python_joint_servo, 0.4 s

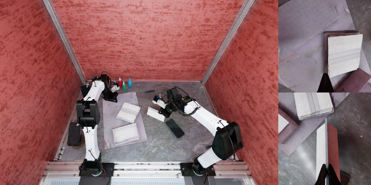R joints 27 92 73 -46 -18 -26, 319 -92 144, 23 44 -87, 84 -54 -5, 3. L joints -1 127 113 -73 23 18, 440 228 100, 4 -39 -92, -36 -86 35, 0. Camera -118 62 891, 63 -1 -77, 0 -100 1
right.servo_j([0.465, 1.603, 1.283, -0.803, -0.310, -0.450])
right.gripper.move(0.003)
left.servo_j([-0.021, 2.209, 1.977, -1.280, 0.398, 0.322])
left.gripper.move(0.000)

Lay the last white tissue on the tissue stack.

right.servo_j([0.573, 1.746, 1.490, -0.740, -0.312, -0.382])
right.gripper.move(0.000)
